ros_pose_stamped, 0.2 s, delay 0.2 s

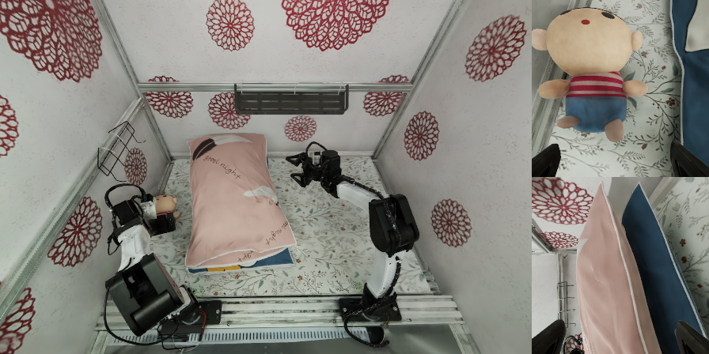R 496 -63 199, 57 77 -30, -13 -27 -95, 92. L 287 454 114, 60 4 -80, 19 -98 9, 92. Camera -135 61 882, 65 -2 -76, -2 -100 1
right_pose: {position: {x: 0.4964, y: -0.0635, z: 0.1987}, orientation: {x: -0.771, y: 0.231, z: -0.200, w: 0.558}}
right_gripper: {position: 0.0917}
left_pose: {position: {x: 0.2865, y: 0.4540, z: 0.1141}, orientation: {x: 0.943, y: 0.106, z: 0.316, w: 0.013}}
left_gripper: {position: 0.0923}

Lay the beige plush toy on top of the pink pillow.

right_pose: {position: {x: 0.4987, y: -0.0645, z: 0.1919}, orientation: {x: -0.773, y: 0.236, z: -0.201, w: 0.553}}
right_gripper: {position: 0.0923}
left_pose: {position: {x: 0.2675, y: 0.4675, z: 0.1105}, orientation: {x: 0.943, y: 0.112, z: 0.311, w: -0.032}}
left_gripper: {position: 0.0924}
